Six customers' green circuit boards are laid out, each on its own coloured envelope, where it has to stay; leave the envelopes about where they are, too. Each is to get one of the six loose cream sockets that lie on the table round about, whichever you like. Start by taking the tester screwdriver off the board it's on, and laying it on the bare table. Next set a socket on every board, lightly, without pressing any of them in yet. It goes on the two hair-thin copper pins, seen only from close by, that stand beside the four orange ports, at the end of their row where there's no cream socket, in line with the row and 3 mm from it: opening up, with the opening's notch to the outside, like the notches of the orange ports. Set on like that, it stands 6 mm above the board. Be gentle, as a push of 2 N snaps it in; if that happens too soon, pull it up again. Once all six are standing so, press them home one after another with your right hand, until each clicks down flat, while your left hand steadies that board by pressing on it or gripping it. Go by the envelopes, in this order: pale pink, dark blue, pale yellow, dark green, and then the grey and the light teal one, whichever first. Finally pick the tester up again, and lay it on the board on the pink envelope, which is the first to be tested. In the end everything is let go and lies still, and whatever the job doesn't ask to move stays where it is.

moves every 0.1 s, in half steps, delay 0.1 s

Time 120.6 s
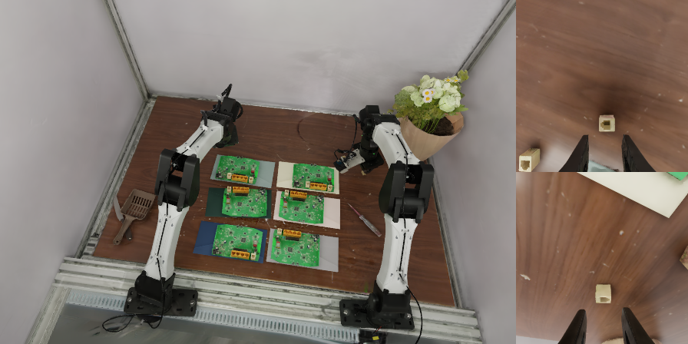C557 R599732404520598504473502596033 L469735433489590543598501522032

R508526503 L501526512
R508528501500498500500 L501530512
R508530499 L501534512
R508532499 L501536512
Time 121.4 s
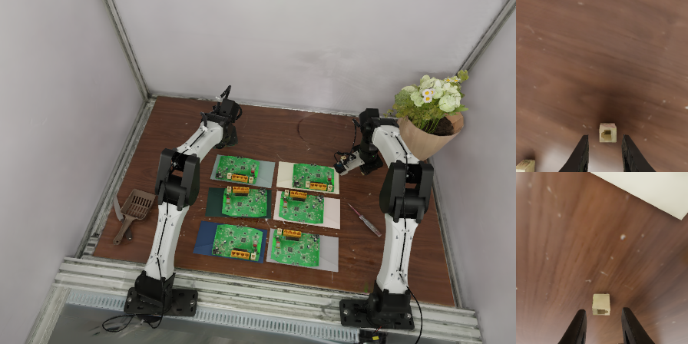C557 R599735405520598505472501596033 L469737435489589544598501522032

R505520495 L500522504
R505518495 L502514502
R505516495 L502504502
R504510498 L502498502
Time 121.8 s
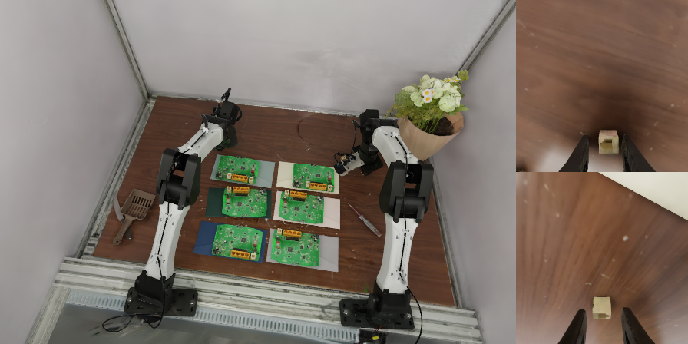C557 R600737405520598504472501596033 L468740435489589544598501522032

R500504500 L502496502
hold
hold
hold
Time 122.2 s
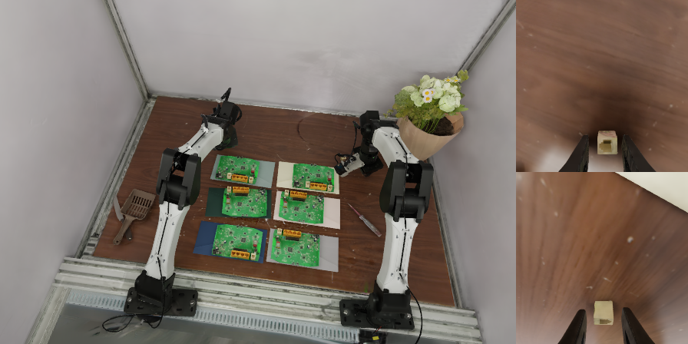C557 R600738405520598504472501596033 L469740435490589544598500522032

hold
R498500498500500500479 L500498500500500500479
R498500498500500500479 L500496500500500500479
R498498498500500500488 L500496500500500500489
R498498500
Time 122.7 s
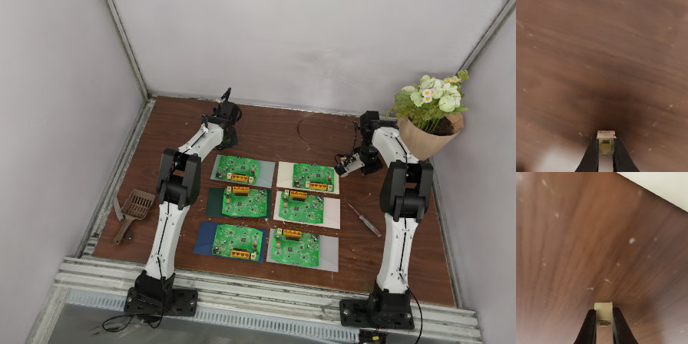C557 R600738405520598504472502596015 L469740435490589544598500522015

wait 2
R498486498500500500507 L502474498500502500500
R496474497 L503452496500504500500
R495460495 L507424491500508500500
R495448493 L509400489500512500500
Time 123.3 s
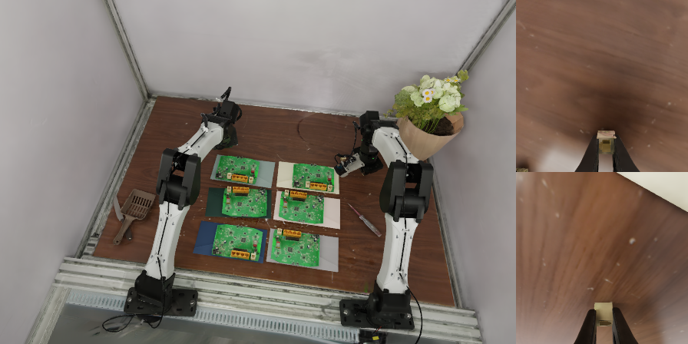C557 R600738404520598503472503596015 L469738435490590543598501521015

R496438497 L510388485500514502500
R487420490506504499500 L516388470496526502500
R478402483506506499500 L525396455492538503500
R459400465508510501500 L529418442488548503500
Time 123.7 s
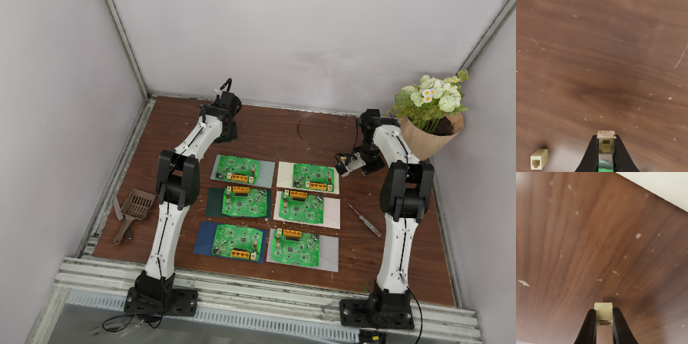C557 R600735402520598501472505596015 L469730434492591541599503513015

R444400454510512501500 L533434440488554503500
R436422439508514501500 L539448439490558501500
R433448432506516499500 L542464432488560501500
R433468432504518500500 L544470434490560501500
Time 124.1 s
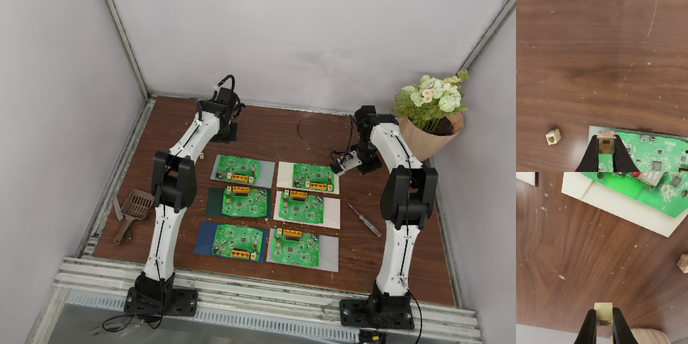C557 R590724394520598501476504597015 L473724425501594534599504486015

R436474435506520499500 L545468436492560499500
R437472443510522501500 L543464436494560497500
R437468447512522501500 L543462438495560495500
R437466447514522500500 L543462438497560494500
